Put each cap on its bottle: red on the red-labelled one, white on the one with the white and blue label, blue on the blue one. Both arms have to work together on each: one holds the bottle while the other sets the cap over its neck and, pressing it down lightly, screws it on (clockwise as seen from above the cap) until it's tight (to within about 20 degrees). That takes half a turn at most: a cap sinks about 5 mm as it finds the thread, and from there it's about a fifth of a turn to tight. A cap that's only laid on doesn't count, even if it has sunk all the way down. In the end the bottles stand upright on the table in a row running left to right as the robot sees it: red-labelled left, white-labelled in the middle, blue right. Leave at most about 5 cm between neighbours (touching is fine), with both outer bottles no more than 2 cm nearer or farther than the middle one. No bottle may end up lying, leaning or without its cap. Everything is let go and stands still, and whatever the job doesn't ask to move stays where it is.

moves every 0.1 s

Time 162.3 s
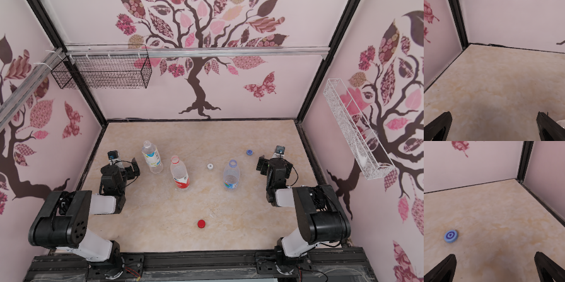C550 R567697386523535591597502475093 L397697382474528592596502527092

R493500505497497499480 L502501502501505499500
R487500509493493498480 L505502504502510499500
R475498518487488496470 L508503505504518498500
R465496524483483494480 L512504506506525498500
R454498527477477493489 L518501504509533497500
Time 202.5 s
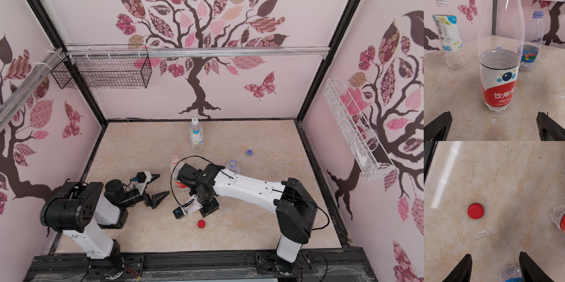C550 R486697330489599504442490581057 L446700356581514557558496419092

R496526475497453486500 L505488500505502500500
R498526480497461488500 L505489499505503500500
R500526483497468489500 L505488499505503499500
R501524488497479492500 L505488499505503499500
R502523492497488495500 L505488499505503499500
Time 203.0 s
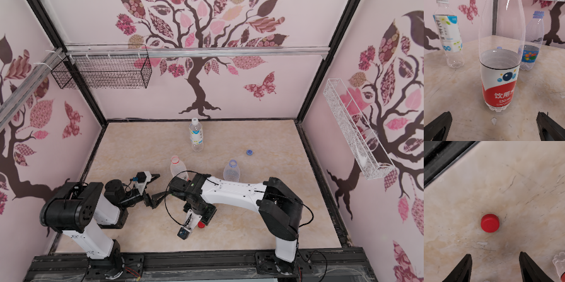C550 R484705325499600502414499551057 L446700356581514557558496419092

R503518493497493496500 L505488499505503500500
R502513494497496497500 L505488499505503500500
R501509494496497497500 L505489499505503500500
R502508493496498497500 L505491499504503499500
R503509493496498497500 L505492499504503499500
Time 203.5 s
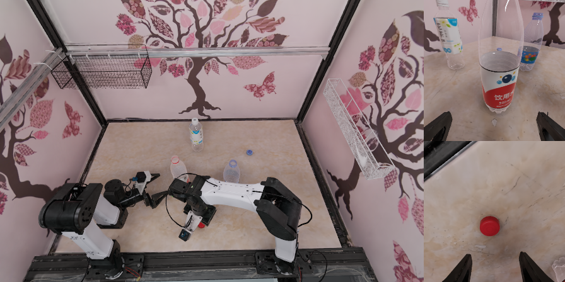C550 R484707325499600502413498549057 L446699356581514557558497419092

R503508493496498497500 L505492499504503500500
R504508492496499496500 L505493499503503500500
R504508492496499496500 L504493499503503500500
R504508492496499496500 L504493499503502500500
R504508492495499496500 L504492499503502500500
R504508492495499496500 L504492499503503500500
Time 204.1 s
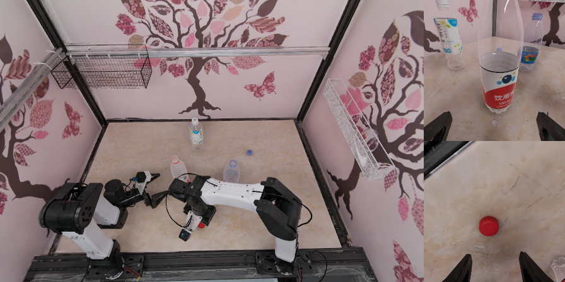C550 R484707325499600503412498548057 L446699356581513557558497419092

R504508492495499496500 L504492499503502500500
R504508492495499496500 L504492499504502500500
R504508492495499496500 L504492500504503500500
R504506492496499497500 L504492499504503500500
R502503493496499498500 L504492499504502500500
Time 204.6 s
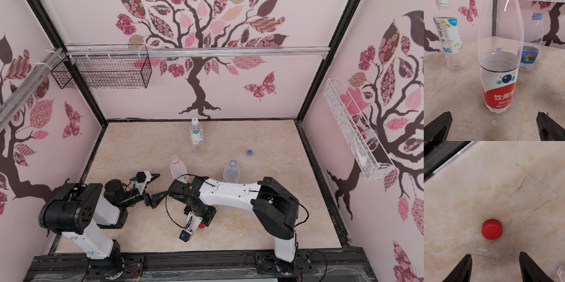C550 R485709324502600501412501548057 L446699356581514557558496419092

R501500494 L504492500504502500500
R501500495 L504492500504502500500
R501500496 L504492499504503500500
R500500496 L504492500504502500500
R500499496 L504492499504502500500
R500499496 L504492500504503500500
R500500496 L504492500504502500500
R500499497 L504492500504502500500
R500500496 L504492500504502500500
R499506496 L510494508505499500500
R499513495 L516497516505496501500
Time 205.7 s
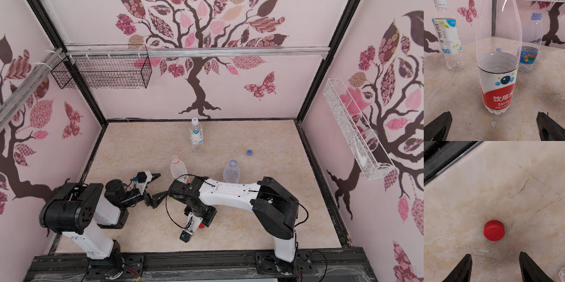C550 R485710324503600500412502548057 L448700356581514557557497418092

R498520494 L524499521505496501500
R498524494 L527498525506496500500
R496523496 L528494525506497499500
R495520498 L528491524505497498500
R495515499 L522489520505498498500
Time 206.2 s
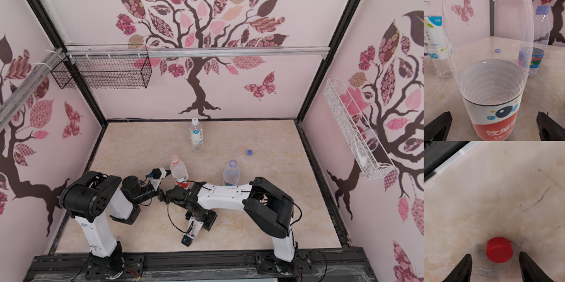C550 R486718323505600499412504547057 L460701362582513556557500418092

R495511499 L517490516504499498500
R496506498 L512494511502500499500
R496504498 L512494507501501499500
R498503497 L509495504
R498503497 L506497503
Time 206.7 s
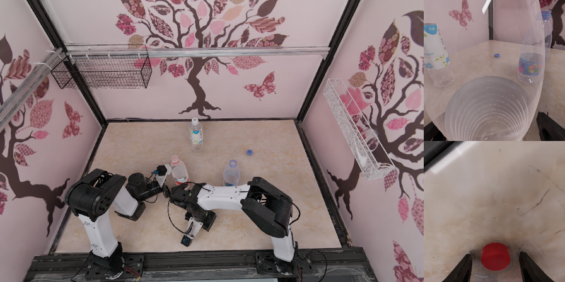C550 R485719323503600500412503547057 L464700365582511556556501417092

R499503497 L503498503
R499502497 L503497503
R499502497 L503497503
R499502497 L503497503
R499502497 L503497503
R499502497 L503497503
R499502497 L503497503
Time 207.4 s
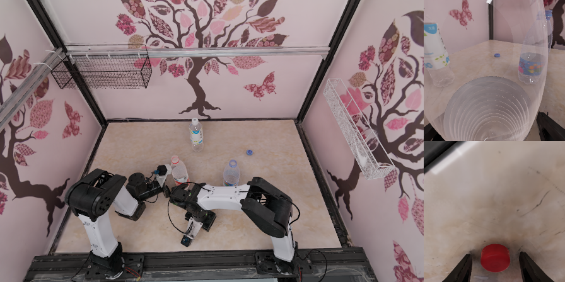C550 R485720323503600499412503547057 L464700365582511556556501417092

R500502498 L502497503
R500501498 L501498502
hold
hold
hold
hold
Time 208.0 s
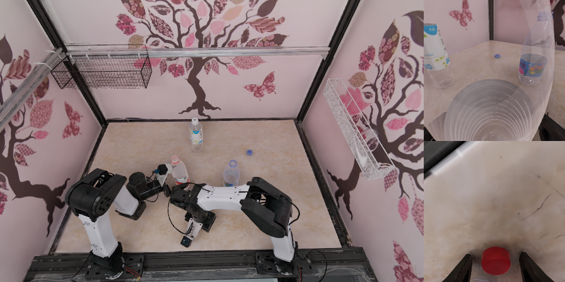C550 R485720322502600498412503547057 L465700366582511556556501417092

R500500500500500500465 L500499500501501500460
R501500500500500500465 L500499500501501500460
R500500500500500500481 L500499500501501500477
R500500500500500500492 L500499500501501500493
R500500500500500500492 L500499500501500500494
R501500500500500500492 L500500500500501500494
L500500499500501500504
hold
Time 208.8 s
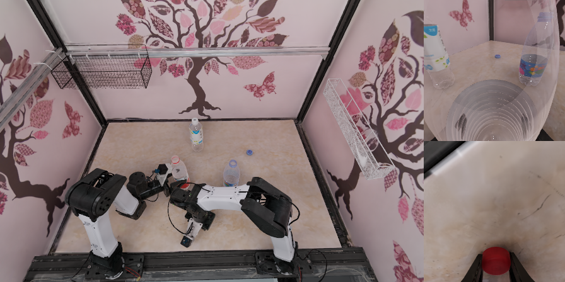C550 R485720322502600498412503547031 L465699366582511556556501417059

R500489500 L500489499
R501479500 L500478499
R500461506503500502490 L500470507508499505500
R498444512506499505490 L500467515516498510500
R497426523511498511490 L499479523523496518500
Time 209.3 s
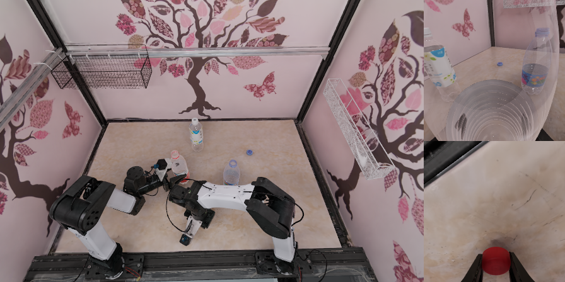C550 R484712323500600500411500547031 L465690369582508557556511418059

R500418532515497513490 L497490526526494525500
R505416539519496513490 L495496526528492529500
R507417542521496513490 L493495525529492531500
R507419542522495513490 L492493521527492529500
R507418543523495514490 L492492518524493526500
